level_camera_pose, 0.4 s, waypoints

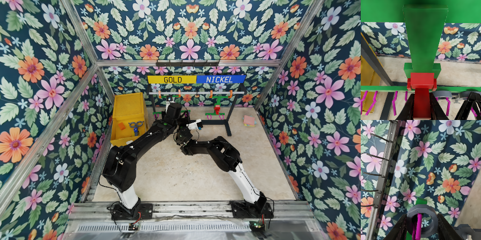R 45 696 616, 24 -15 96, 30 95 7, 40. L -51 636 594, -5 42 90, 100 -3 7, 16. Camera 886, 0 77 63, 100 0 0
R511674404524485596530595507040 L487659398495542590600497507016

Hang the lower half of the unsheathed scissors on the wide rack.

R513675404523487596532594505053 L489660396498544590600499503001
